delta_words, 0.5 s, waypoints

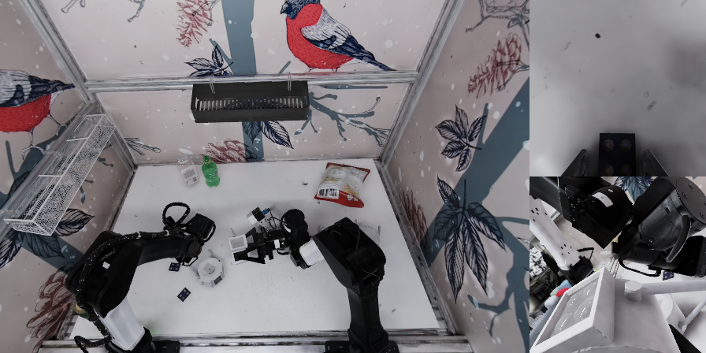R -95 750 353, -97 1 -25, -20 59 78, 78. L -323 879 435, -45 78 45, 71 1 70, 44. Camera 895, -2 76 65, 100 3 0

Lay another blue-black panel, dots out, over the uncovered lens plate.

R right 0 tipaway 0 close 12 L down 4 near 1 tipnear 1 close 1
